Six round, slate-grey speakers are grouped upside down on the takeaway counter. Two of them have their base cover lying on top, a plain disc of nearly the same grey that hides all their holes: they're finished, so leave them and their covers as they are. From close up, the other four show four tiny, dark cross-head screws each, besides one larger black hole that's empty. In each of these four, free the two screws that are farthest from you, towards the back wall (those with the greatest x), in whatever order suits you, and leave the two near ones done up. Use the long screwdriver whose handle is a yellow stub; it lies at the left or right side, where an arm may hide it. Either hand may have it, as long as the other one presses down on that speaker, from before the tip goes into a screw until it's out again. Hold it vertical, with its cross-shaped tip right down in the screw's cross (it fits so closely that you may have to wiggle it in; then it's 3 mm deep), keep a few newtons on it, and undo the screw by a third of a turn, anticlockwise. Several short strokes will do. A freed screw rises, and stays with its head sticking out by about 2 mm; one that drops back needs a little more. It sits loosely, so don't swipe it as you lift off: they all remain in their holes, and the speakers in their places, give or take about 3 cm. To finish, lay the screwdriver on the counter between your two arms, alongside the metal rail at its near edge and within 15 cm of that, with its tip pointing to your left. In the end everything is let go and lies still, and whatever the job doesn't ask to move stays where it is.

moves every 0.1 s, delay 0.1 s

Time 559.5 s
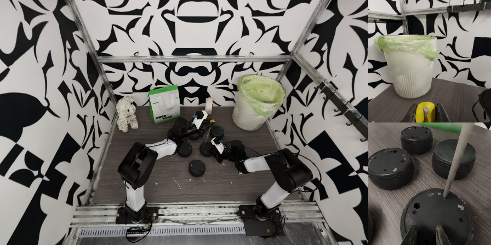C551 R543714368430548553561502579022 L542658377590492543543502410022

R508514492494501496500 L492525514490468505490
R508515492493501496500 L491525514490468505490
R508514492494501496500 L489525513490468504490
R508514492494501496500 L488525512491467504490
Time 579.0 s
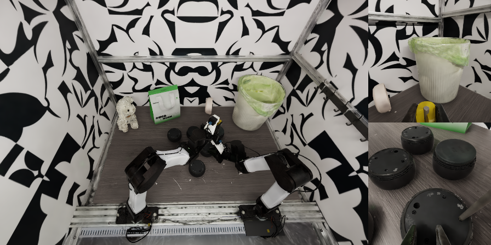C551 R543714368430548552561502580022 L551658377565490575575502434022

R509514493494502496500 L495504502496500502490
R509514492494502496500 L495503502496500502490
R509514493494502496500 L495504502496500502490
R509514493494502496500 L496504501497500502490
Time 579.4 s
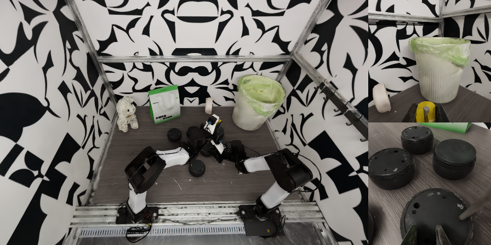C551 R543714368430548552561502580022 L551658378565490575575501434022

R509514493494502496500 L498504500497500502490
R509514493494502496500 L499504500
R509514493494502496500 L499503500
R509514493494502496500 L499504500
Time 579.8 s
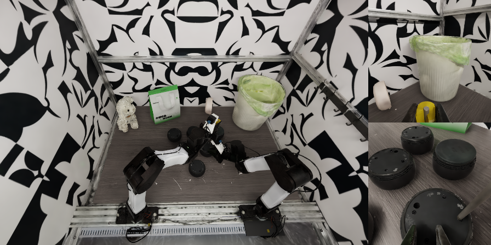C551 R543714368430548552561502580022 L550658378566492575575501434022

R509514493494502496500 L500503500
R509514493494502496500 L500503500
R509514493494502496500 L500503501
R509514492494502496500 L500503501
R509514493494502496500 L500503501
R509514493494502496500 L500503501
R510514493494502496500 L500503500
R509514493494502496500 L500503500
R509514492494502496500 L500503500
R509514492494502496500 L500503500
R509514493494502496500 L500503500
R509514493494502496500 L500503500
R509514492494502496500 L500503500
R509514493494502496500 L500503500
R509514492494502496500 L500489499503500497490
R510514493494502496500 L500476498505500494490
R509514493494502496500 L500463497508501491490
R509514493494502496500 L500450496511501489490
R509514492494502496500 L500451496510501489490
R509514492494502496500 L499451496510501489490
R509514493494502496500 L499451496510501489490
R509514493494502496500 L499451496510501489490
R510514493494502496500 L499451496510501489490
R509514493494502496500 L499451496510501489490
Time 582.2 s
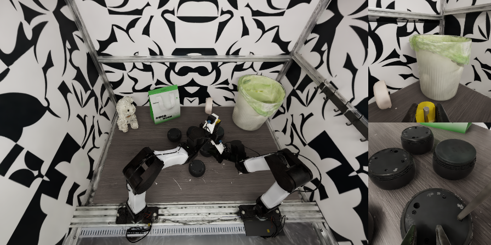C551 R543714368430548552561502580022 L550657378566492575575501434022

R509514492494502496500 L498461496507500493490
R509514492494502496500 L497475495503500497490
R509514493494502496500 L498489496
R509514493494502496500 L501504497499500502490
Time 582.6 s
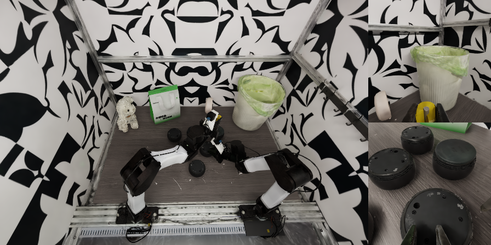C551 R543714368430548552561502580022 L549648377565485575575500434022

R509515492494502496500 L502513499498500503490
R509514493494502496500 L502515499498500503490
R509514493494502496500 L502516499498500502490
R509514493494502496500 L502519499498500502490
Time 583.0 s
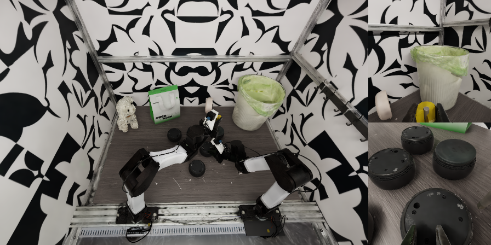C551 R543714368430548552561502580022 L549648377565487575575500434022

R509514493494502496500 L502522498497500503490
R509514493494502496500 L502523499497500503490
R509514493494502496500 L502522499497500503490
R509514493494502496500 L502519499498500502490
R509514493494502496500 L502519499498500502490
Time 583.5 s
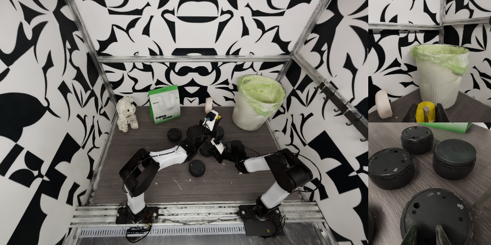C551 R543714368430548552561502580022 L549649377565488575575500434022

R509514493494502496500 L502519499498500502490
R509514493494502496500 L502518499
R509514493494502496500 L502515499
R509514493494502496500 L503510500
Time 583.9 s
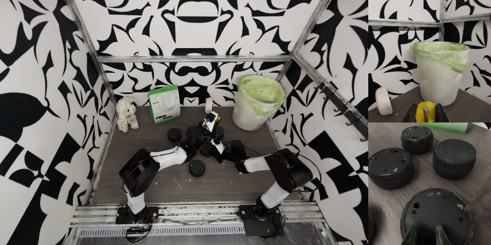C551 R543714368430548552561502580022 L549652377565490575575501434022

R509514493494502496500 L502507501
R509514492494502496500 L502504501
R509515492494502496500
R509514493494502496500
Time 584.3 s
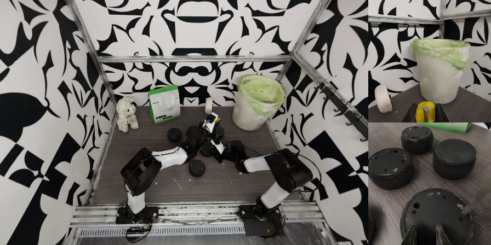C551 R543714368430548552561502580022 L549654377565490575575501434022

R510514493494502496500
R510514493494502496500
R509514493494502496500
R508514492494502496500
R509514492494502496500 L501503502
R509514493494502496500 L502505505499500501490
R509514493494502496500 L504508504
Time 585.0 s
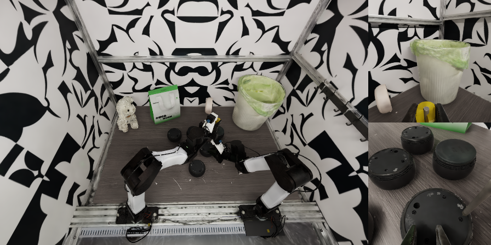C551 R543714368430548552561502580022 L549655377565490575575501434022

R509514492494502496500 L505507503
R509514493494502496500 L503502502
R509514493494502496500 L502498501
R509514493494502496500 L502498500
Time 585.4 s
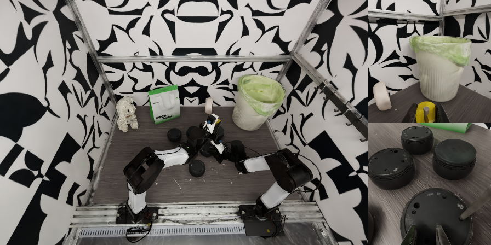C551 R543714368430548552561502580022 L550658378566491575575501434022

R509514493494502496500 L501498500
R510514493494502496500 L502498500
R509514493494502496500 L502498500
R509514492494502496500 L502500500
R509514492494502496500 L502502501500501501490
R509514493494502496500 L502513501497501504490
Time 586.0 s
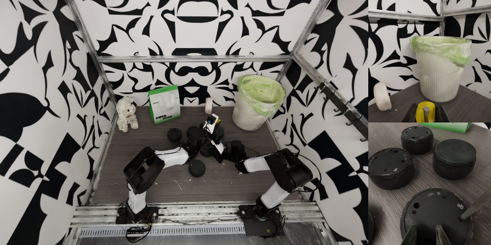C551 R543714368430548552561502580022 L550658378565491575576501435022

R509514493494502496500 L503525502494501506490
R509514493494502496500 L505525506493500509490
R509514493494502496500 L509525510492500511490
R509514493494502496500 L512520501497500511490
R509514493494502496500 L513516490503500509490
R509514493494502496500 L499517486503500503490
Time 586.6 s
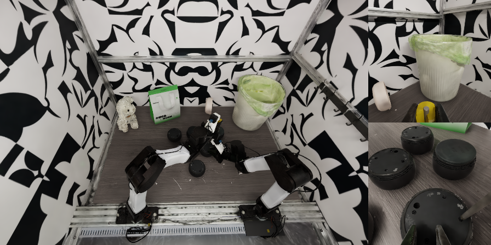C551 R543714368430548552561502580022 L553658378566493575575504434022

R509514493494502496500 L485519487502501496490
R509514493494502496500 L476526502493500495490
R509514493494502496500 L476532513484501498490
R509514493494502496500 L488533525479500505490
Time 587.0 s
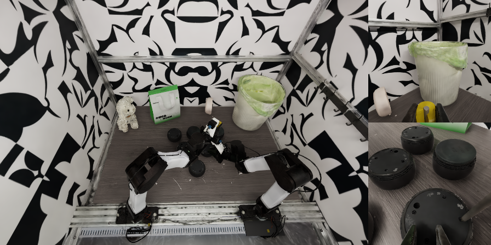C551 R543714368430548552561502580022 L549657376565484575576502435022

R509514493494502496500 L498534528478500513490
R509514493494502496500 L513528517486500518490
R509514493494502496500 L521522505494500519490
R509514493494502496500 L515517489503500513490
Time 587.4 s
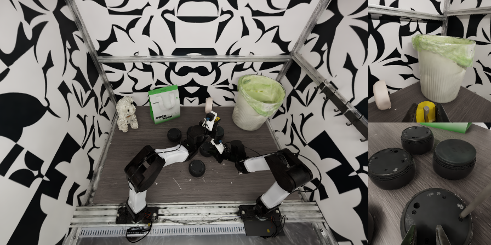C551 R543714368430548552561502580022 L551658382565495576576498435022

R509514493494502496500 L508513479509501508490
R509514493494502496500 L493517481505500500490
R509514493494502496500 L482521486500500495490
R509514493494502496500 L480528501489500497490
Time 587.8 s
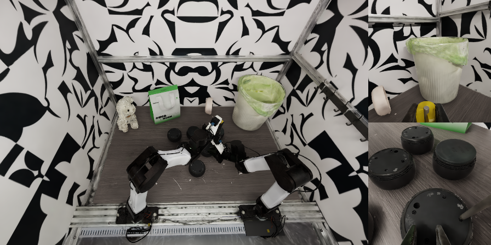C551 R543714368430548552561502580022 L552658376566486574575506434022

R509514493494502496500 L483534514480500500490
R509514493494502496500 L497534520478500508490
R509514492494502496500 L510532519479501515490
R509514493494502496500 L520526507488501518490
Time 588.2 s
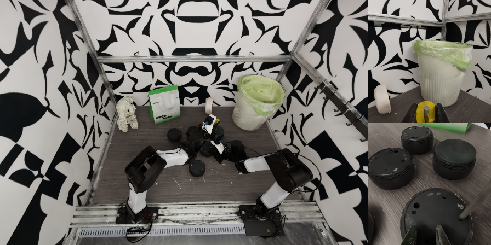C551 R543714368430548552561502580022 L550658380564490576576498436022

R509514493494502496500 L522520496497502517490
R510514493494502496500 L509517491501501510490
R509514493494502496500 L499514490501501505490
R509514493494502496500 L491513494500500500490
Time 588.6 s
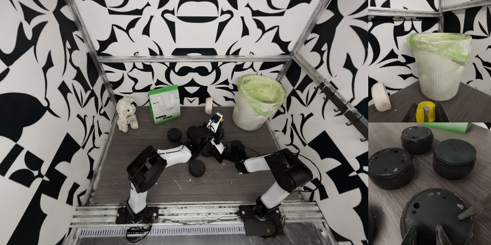C551 R543714368430548552561502580022 L554658379566494575575505434022

R509514492494502496500 L488512495500500499490
R509514492494502496500 L490512496
R509514492494502496500 L490508501497500500490
R509515492494502496500 L490503505495500499490
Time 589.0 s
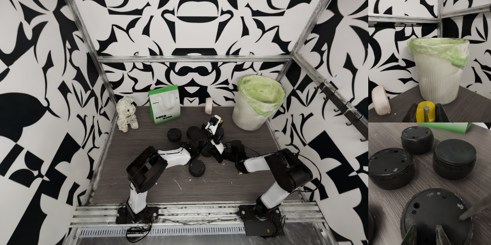C551 R543714368430548552561502580022 L553658377566489575575504434022

R509514493494502496500 L491504504495500500490
R509514493494502496500 L491504504495500500490
R509514493494502496500 L493504502496500501490
R509514493494502496500 L494504502496500501490
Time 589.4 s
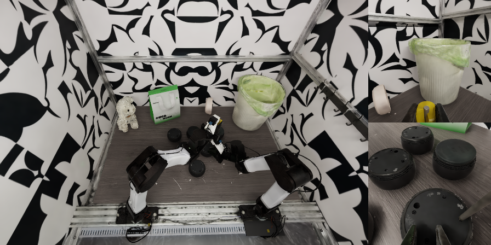C551 R543714368430548552561502580022 L552658378565488575576503435022

R509514493494502496500 L494504502496500501490
R509514493494502496500 L494504502496500501490
R510514493494502496500 L494504501497500502490
R509514493494502496500 L496504500497501502490
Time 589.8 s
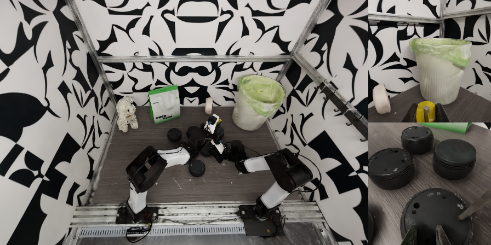C551 R543714368430548552561502580022 L551658379565489575576501435022

R509514492494502496500 L498504499
R509514492494502496500 L499504500
R509514493494502496500 L499504500
R509514493494502496500 L500504500
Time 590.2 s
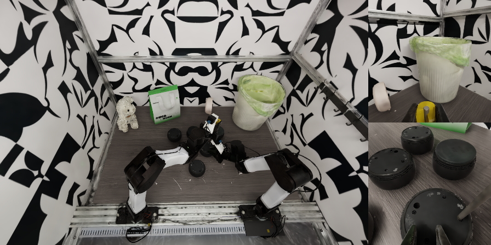C551 R543714368430548552561502580022 L550658378566491575575500434022

R509514493494502496500 L500504500
R509514493494502496500 L500504501
R509514493494502496500 L500504500
R509514493494502496500 L500504500
R509514492494502496500 L500503500
R509514493494502496500 L500504501
R510514493494502496500 L500503501
R510514493494502496500 L500503501
R509514493494502496500 L500503501
R508514492494501496500 L500503501
R509514492494502496500 L500503501
R509514492494502496500 L500503501
R509514492494502496500 L500503501
R509514492494502496500 L497501500500499499490
R509514492494502496500 L493499500500499496490
R509514492494502496500 L489499500500499494490
R509514493494502496500 L488500502499500494490
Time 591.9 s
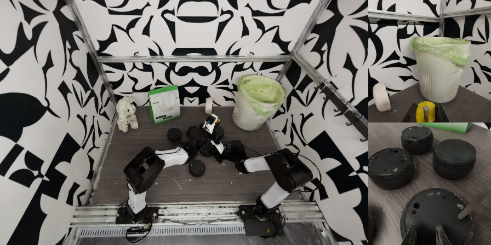C551 R543714368430548552561502580022 L549658378565489575575499434022

R509514493494502496500 L489500502499500494490
R509514493494502496500 L490500502499500495490
R509514493494502496500 L491500501499500495490
R509514493494502496500 L493500501499500496490
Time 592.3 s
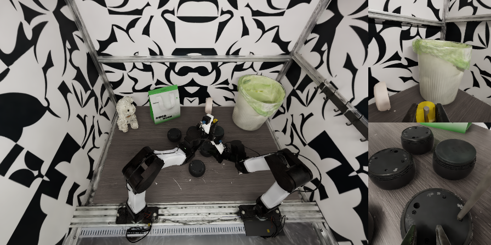C551 R543714368430548552561502580022 L546657378565486575575494434022

R509514493494502496500 L496500501500500497490
R509514493494502496500
R509514493494502496500 L500500501
R509514493494502496500
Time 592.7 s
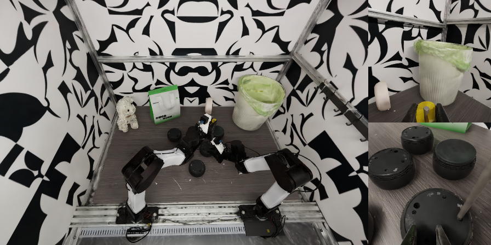C551 R543714368430548552561502580022 L545658379564486575575492434022

R510514493494502496500 L501500501
R509514493494502496500 L502500501
R509515492494502496500 L502499502
R509514492494502496500 L503499502
R509514493494502496500 L503499502
R509514493494502496500 L503499502
R509514492494502496500 L503499502
R509514493494502496500 L503499502
R510514493494502496500 L502499502
R510514493494502496500 L502499502
R509514492494502496500 L502499502
R508514492494502496500 L502499501
R509514492494502496500
R510514493494502496500
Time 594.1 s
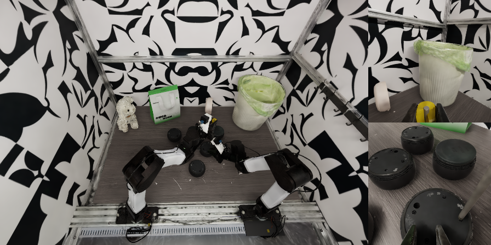C551 R543714368430548552561502580022 L545658379564485575575492434022

R509514493494502496500
R509514492494502496500
R509514492494502496500 L500499500
R509514493494502496500
R509514492494502496500
R509514492494502496500
R509514493494502496500 L500499501
R509514493494502496500
R509514493494502496500
R509514493494502496500 L500499501
R509514493494502496500 L501499501
R509514493494502496500 L500499501
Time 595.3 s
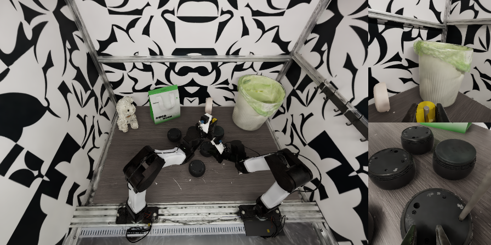C551 R543714368430548552561502580022 L545658380564485575575492434022

R509514493494502496500 L500497500
R509514493494502496500 L500497500
R509514493494502496500 L500497500
R509514493494502496500 L500497500
R509514493494502496500 L500497500
R509514493494502496500 L500497500
R509514493494502496500 L500497500
R509514493494502496500 L500497500
R510514493494502496500 L500497500
R509514493494502496500 L500497500
R509514492494502496500 L500497500
R509514492494502496500 L500497500
R509515493494502496500 L499497500
R509514493494502496500 L499498500
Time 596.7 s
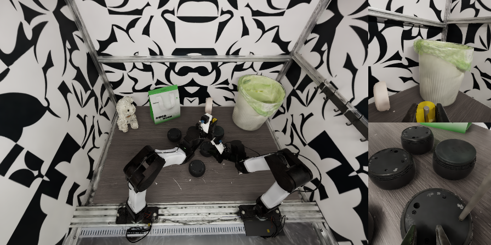C551 R543714368430548552561502580022 L546658380564486575575492434022

R509514492494502496500 L499498500
R509514493494502496500 L500498500
R509514493494502496500 L500498500
R510514493494502496500 L499498500
R509514493494502496500 L500498500
R509514492494502496500 L500498499
R509514492494502496500 L499498500
R509514493494502496500 L499498500
R509514493494502496500 L499498500
R509514493494502496500 L500498500
R509514493494502496500 L500498500
R509514493494502496500 L500498500
R509514493494502496500 L499498500
R509514493494502496500 L503510499498500503490
R509514493494502496500 L506522499495500506490
R509514492494502496500 L508528498494500509490
R509514493494502496500 L510534497494500511490
R509515493494502496500 L510533497495499512490
R509514493494502496500 L510533497496497513490
R509514493494502496500 L508532498496490514490
R509514493494502496500 L505532499496482514490
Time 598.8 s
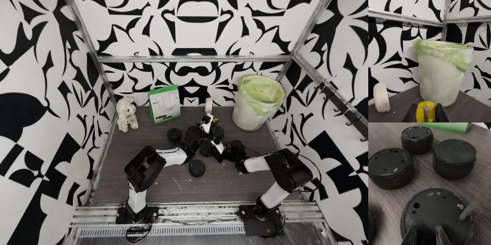C551 R543714368430548552561502580022 L547658379563486576577495436022

R509514493494502496500 L502531500496476514490
R509514493494502496500 L499530500496472513490
R509514493494502496500 L496528501495470512490
R509514493494502496500 L494527501495469511490
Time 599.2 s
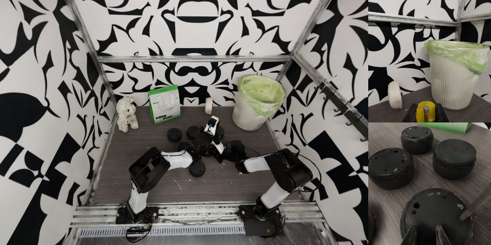C551 R543714368430548552561502580022 L549658379545486588589499455022

R509514493494502496500 L492526501495469510490
R509514493494502496500 L491524499495469509490
R509514493494502496500 L492523498495470508490
R509514493494502496500 L493521497495470508490
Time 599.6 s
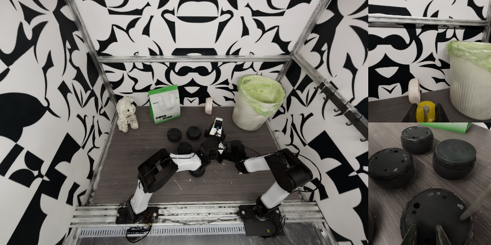C551 R543714368430548552561502580022 L549658379518486597598500482022

R509514492494502496500 L497521497495476508490
R509514492494502496500 L501521496496481507490
R509514493494502496500 L500514495497489505490
R510514493494502496500 L500507494498494502490
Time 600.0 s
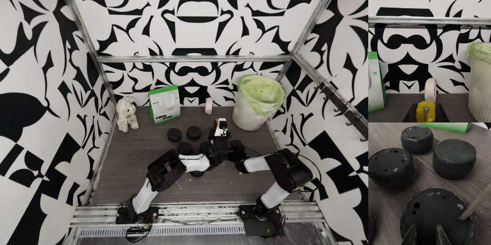C551 R543714368430548552561502580022 L548658379497486599600500503022

R509514493494502496500 L500490494499498500490
R509514492494502496500 L502473493501500498490
R509514492494502496500 L503472493
R509514493494502496500 L503474493500501501490
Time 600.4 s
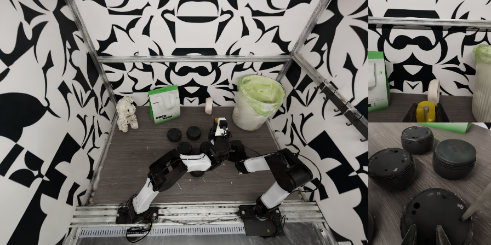C551 R543714368430548552561502580022 L548655380494485599600496505022

R509514493494502496500 L507480492499510502490
R509514493494502496500 L512481492500518503490
R509514493494502496500 L513481490501529502490
R509514493494502496500 L514486489501536502490
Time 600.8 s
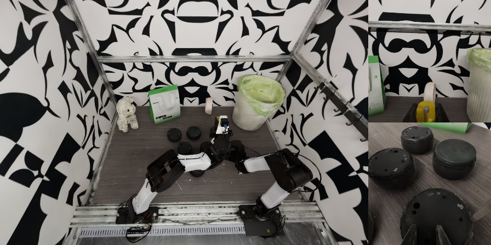C551 R543714368430548552561502580022 L549652379502485599600498498022

R509514493494502496500 L511494490500538502490
R509514493494502496500 L512496490500539502490
R509514493494502496500 L513498487500541502490
R509514493494502496500 L515498483500542502490
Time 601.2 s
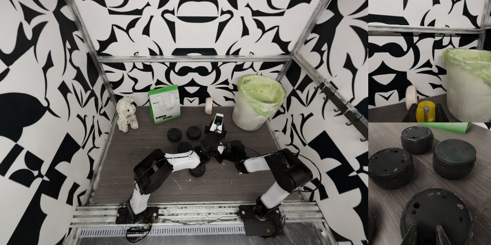C551 R543714368430548552561502580022 L549650379536484592593500463022

R509514493494502496500 L513498481500542502490
R509514493494502496500 L512497479500542502490
R509514493494502496500 L511497476500542502490
R509514493494502496500 L509498475500542501490
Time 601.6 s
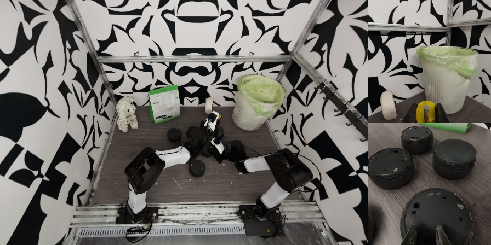C551 R543714368430548552561502580022 L550651379563484576577501437022

R509514493494502496500 L508498473500542501490
R509514493494502496500 L506499473499542502490
R509514493494502496500 L506499473500541502490
R509514493494502496500 L507499475500541501490
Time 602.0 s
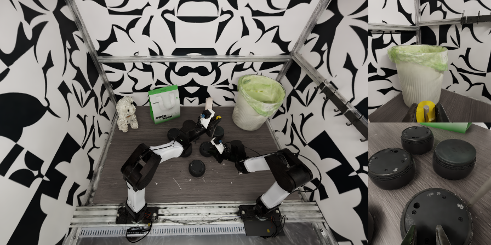C551 R543714368430548552561502580022 L549651377587485546547502412022

R509514493494502496500 L507502479500540501490
R509514493494502496500 L505505481500539502490
R509514493494502496500 L503510486499531502490
R509514493494502496500 L502513490499524502490
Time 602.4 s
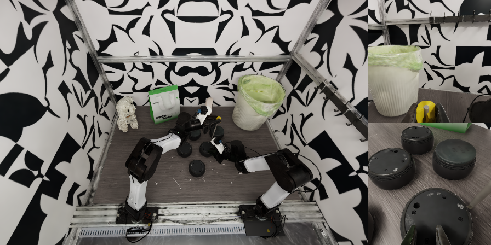C551 R543714368430548552561502580022 L549653377598485515515503401022

R509514493494502496500 L502509489499516501490
R509514493494502496500 L502504490499510501490
R509514493494502496500 L501498491499506500490
R509514493494502496500 L501495493500504499490
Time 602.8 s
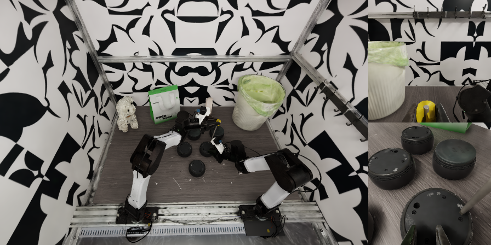C551 R543714368430548552561502580022 L549657375599487503503502400022

R509514493494502496500 L501495495
R509515492494502496500 L501496497
R509514493494502496500 L501498498
R509514493494502496500
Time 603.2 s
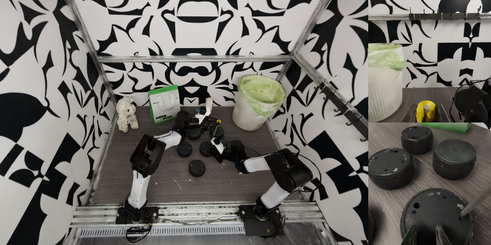C551 R543714368430548552561502580022 L549655374599486501501502400022

R509514493494502496500
R509514493494502496500
R509514493494502496500
R504500500500501499500 L499491500499497500490
R498486506505500502500 L496483501499495500490
R498472511509500504500 L488482500499491500490
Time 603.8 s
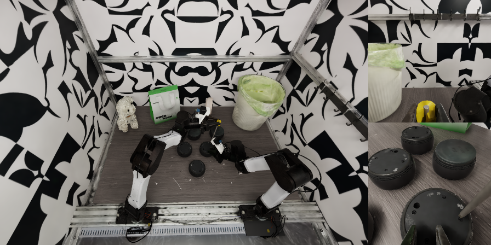C551 R543714368430548552561502580022 L549656375599486502502500400022

R497459515512500505500 L480479497501487499490
R496452517514500506500 L478481493502487498490
R495445519517500509522 L476488493502487499490
R493437521521500512522 L476496495500487500490
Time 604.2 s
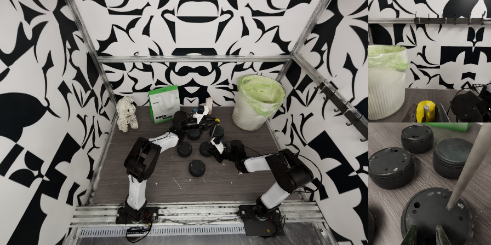C551 R543714368430549552561503580032 L545650372598485510510500400022

R490431522525500516512 L481500497500489501490
R488425522528500519500 L488499500501492500490
R489430519526500517500 L493497502502495500490
R490434516524500517500 L494500502501496500490
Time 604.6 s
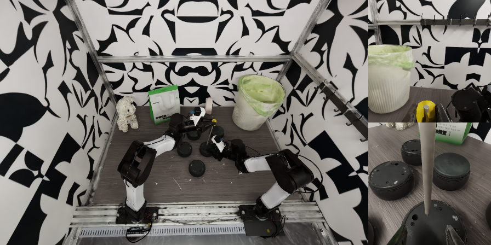C551 R541707371427538557562500579043 L542650371598485516516500401022

R490438514523499517500 L494500501501496501490
R486440515523499517500 L494500501501496501490
R482440516523499517500 L495499501501497500490
R481444518522499515500 L496497500
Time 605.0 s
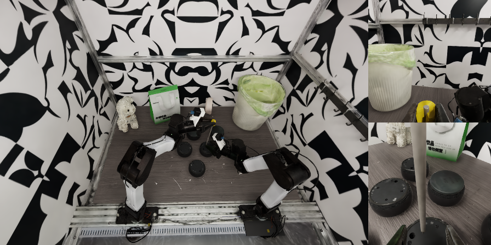C551 R539704373425529559561501579043 L541651371597486518518500402022

R482444522521500513500 L498498500
R488453519517501510500
R493461513513502508500
R497470508510502506500
